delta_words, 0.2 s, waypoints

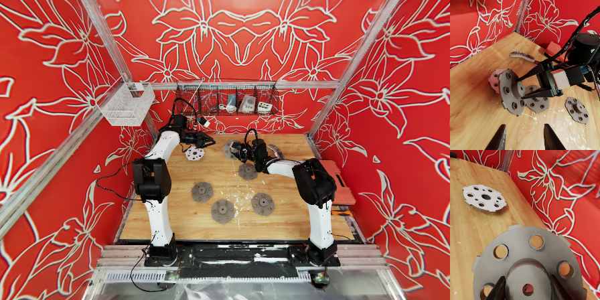R 53 668 564, -70 35 63, 46 -46 76, 43. L -74 570 545, 89 40 21, 36 -33 -87, 35. Camera 791, -1 76 64, 100 1 0

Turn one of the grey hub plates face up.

R left 5 up 42 near 5 tipaway 13 ccw 2 tipleft 3 close 43 L close 1
